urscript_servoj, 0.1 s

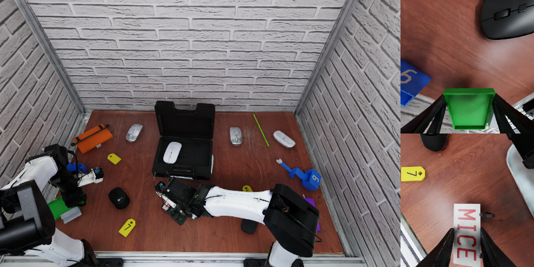R joints 62 96 58 -25 3 5, 189 33 65, 25 37 -89, 83 -56 0, 43. L joints 24 89 57 -56 0 79, 240 407 59, 0 0 -100, -83 -56 0, 77. Camera -119 -43 881, 63 -1 -77, 0 -100 2
servoj([1.0906, 1.6685, 1.0109, -0.4392, 0.0538, 0.0823]) # right
rq_move(136) # right
servoj([0.4108, 1.5617, 0.9950, -0.9857, 0.0031, 1.3867]) # left
rq_move(42) # left

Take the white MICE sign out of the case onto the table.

servoj([1.1078, 1.7264, 0.9558, -0.3199, 0.0314, 0.0630]) # right
rq_move(152) # right
rq_move(68) # left
